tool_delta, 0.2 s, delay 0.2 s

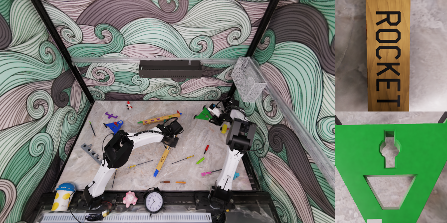R 326 832 639, -48 77 42, 66 0 76, 38. L 31 862 470, 17 93 32, 90 -2 -43, 26. Camera 896, 1 76 65, 100 -1 0

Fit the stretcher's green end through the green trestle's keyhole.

R495499505501499501462 L522490504507500488474
